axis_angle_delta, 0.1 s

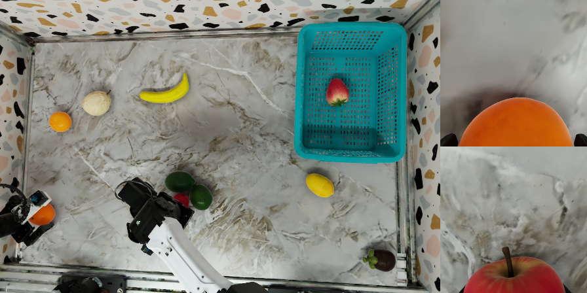R 236 53 39, -12 9 -99, 50 86 1, 57. L 212 478 25, 10 -11 -99, -71 -70 0, 93. Camera 361 -167 854, 7 12 -99, 1 -99 -12

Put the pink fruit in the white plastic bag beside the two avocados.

right position: -0.1 -0.1 -0.5; rotation: -0.67 0.74 -0.07 0.8; gripper: 4.6
left position: 0.0 0.0 0.0; gripper: 9.4
